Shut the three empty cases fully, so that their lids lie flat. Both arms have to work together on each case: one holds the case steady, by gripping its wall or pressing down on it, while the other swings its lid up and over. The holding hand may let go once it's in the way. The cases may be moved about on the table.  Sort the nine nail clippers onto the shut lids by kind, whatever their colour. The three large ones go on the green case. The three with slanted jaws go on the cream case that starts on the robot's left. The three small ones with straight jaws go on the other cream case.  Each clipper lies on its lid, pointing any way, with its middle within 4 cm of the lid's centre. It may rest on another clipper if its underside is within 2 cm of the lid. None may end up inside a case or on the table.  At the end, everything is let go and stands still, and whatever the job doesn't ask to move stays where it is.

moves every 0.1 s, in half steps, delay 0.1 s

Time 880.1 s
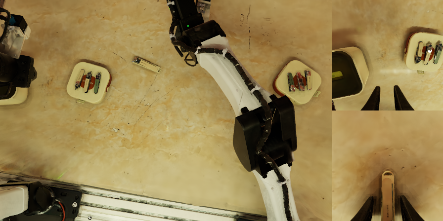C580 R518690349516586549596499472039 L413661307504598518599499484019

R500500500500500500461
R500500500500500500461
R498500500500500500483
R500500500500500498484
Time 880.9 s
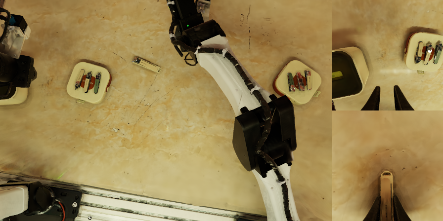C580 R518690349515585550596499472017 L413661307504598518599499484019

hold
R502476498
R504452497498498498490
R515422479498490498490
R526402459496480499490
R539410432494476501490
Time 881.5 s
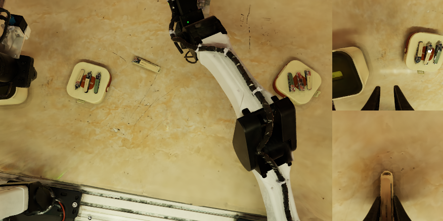C580 R518687348516586548597497475017 L413661307504598518599499484019

R544404428501474504490
R543410432505472507490
R522430462510478509490
R518448464510476510490
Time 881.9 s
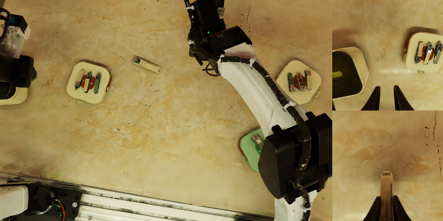C580 R527680334512589543599493486017 L413661307504598518599499484019

R521462454510474510490
R533468431506470509490
R523454458510476509490
R519446466514474510490
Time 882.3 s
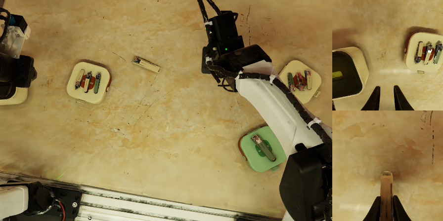C580 R533680324507591540600494497017 L413661307504598518599499484019

R520452460516472511490
R529464434510468510490
R522464452510474509490
R519460458514472510490
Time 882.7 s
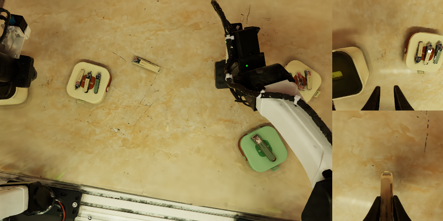C580 R539678315501591541600496508017 L413661307504598518599499484019

R518464452514468510490
R529472430510466509490
R522468452512474508490
R519468454514472508490
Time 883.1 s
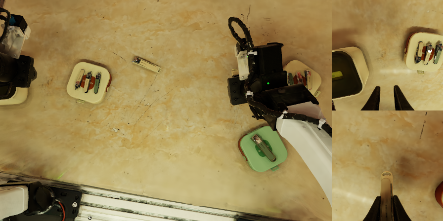C580 R545677305495591541598497520017 L413661307504598518599499484019

R517474446514468510490
R526478427510464510490
R519476446510472509490
R515476447512470508490
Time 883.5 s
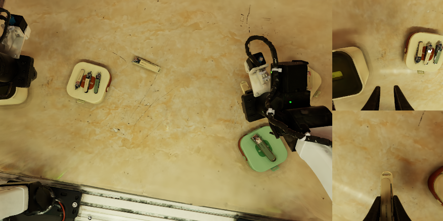C580 R551676297489590542595498531017 L413661307504598518599499484019

R515484435510466509490
R522490415508464509490
R517486434508472509490
R511488435508470509490
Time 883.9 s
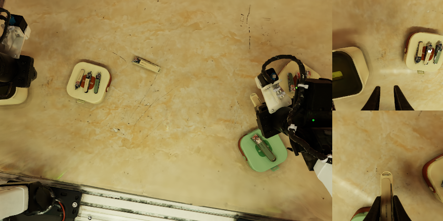C580 R558674288483589542591498541017 L413661307504598518599499484019

R512496427508468511490
R517504412506466511490
R508500428506472509490
R496506440506472509490
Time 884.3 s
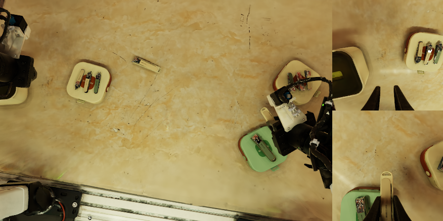C580 R565675278479588542587498549017 L413661307504598518599499484019

R491512447506472509490
R493518446506476511490
R496516452506480511490
R488508464508482511490
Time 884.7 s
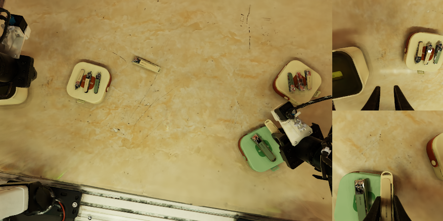C580 R568678271474588540582498557017 L413661307504598518599499484019

R481508475508484511490
R477508482508488509490
R477510486506490509490
R480512491508494509490
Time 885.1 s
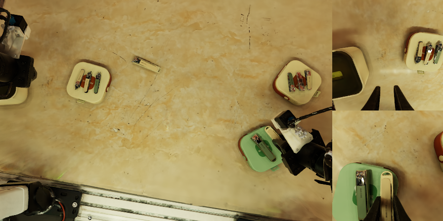C580 R568680268472588539579498561017 L413661307504598518599499484019

R483512495508494509490
R483514493506496511490
R483510493506496511490
R483504495506498511490
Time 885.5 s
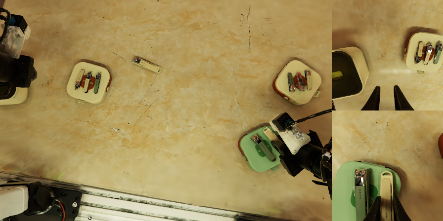C580 R568682268471587539578498562017 L413661307504598518599499484019

R481500495506498509490
R481498495504498510490
R481500493504498510490
R482500491504498510490
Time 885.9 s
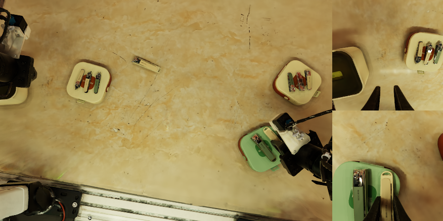C580 R568683268471587540578497562017 L413661307504598518599499484019

R485498492504498510490
R489498494501498506490
R493496495
R498496498
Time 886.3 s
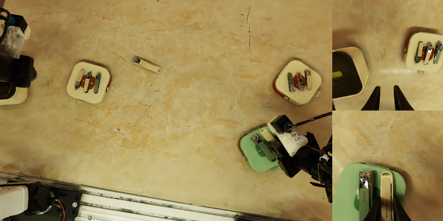C580 R566683267468585541578499563017 L413661307504598518599499484019

R498498498
R500500498
hold
hold
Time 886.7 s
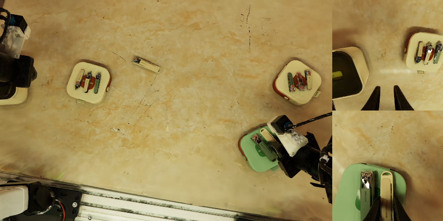C580 R566683267467585541577499563017 L413661307504598518599499484019

hold
hold
hold
R500500500500500500514
R500500500500500500506
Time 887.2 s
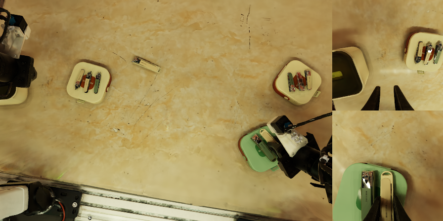C580 R566683267467585541577500563018 L413661307504598518599499484019

R500500500500500500505
R500500500
hold
hold
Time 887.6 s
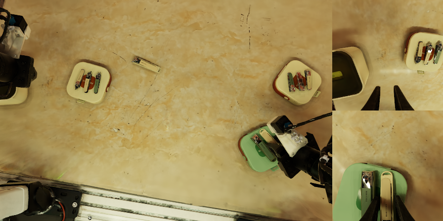C580 R566683267467585541577500563024 L413661307504598518599499484019

hold
R505480495
R510462488
R492442501502496498500
R467430520501492496500
R441450534497488496500
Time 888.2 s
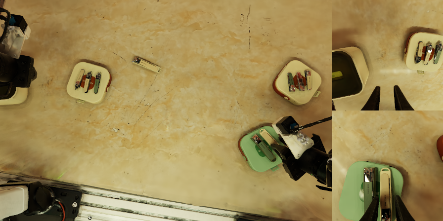C580 R566677267467585542577499563024 L413661307504598518599499484019

R432474540493492495500
R436494543491498493500
R442504552490500491500
R446500564496502490500
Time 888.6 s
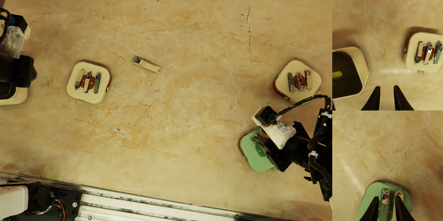C580 R553672271463586535570501572024 L413661307504598518599499484019

R446496574502500489500
R444494576504500489500
R442494577505498491500
R440496577505498491500
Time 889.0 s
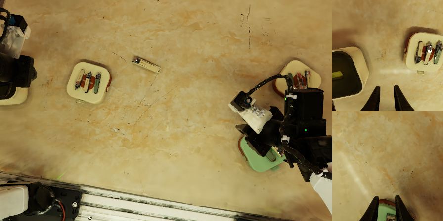C580 R542673279463588530565502576024 L413661307504598518599499484019

R438498576505496491500
R435498574505494491500
R435498572505494491500
R435498572505494491500
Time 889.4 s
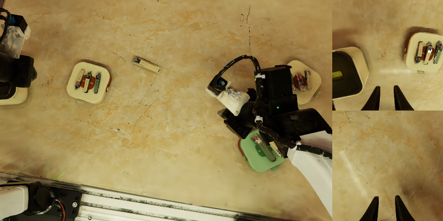C580 R530673288462589527560501580024 L413661307504598518599499484019

R433500568503494491500
R434504564500492490500
R433506560498492490500
R432510556498492490500
